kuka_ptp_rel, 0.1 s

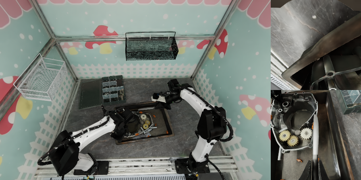R joints 13 108 89 -63 -43 -75, 341 -106 155, -7 68 -73, 100 4 -5, 11. L joints -45 84 57 -62 3 -106, 166 131 83, -3 -5 -100, 88 -47 0, 8. Camera -86 55 886, 62 -2 -79, -1 -100 1

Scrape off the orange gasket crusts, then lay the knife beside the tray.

R: PTP_REL {A1 -0.10, A2 -0.11, A3 -0.77, A4 0.67, A5 -0.12, A6 -0.01}
R: GRIP(0.0)
L: GRIP(0.0)
